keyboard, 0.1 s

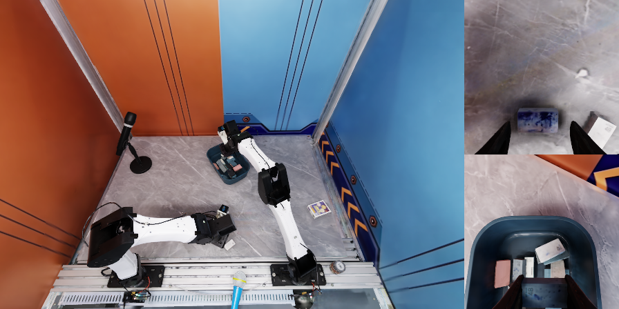R -36 776 684, -31 82 48, 85 0 53, 43. L -66 849 275, 13 94 31, 91 1 -42, 62. Camera 874, 0 76 64, 100 1 0

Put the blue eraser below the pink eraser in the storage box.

R> x12 L> f2
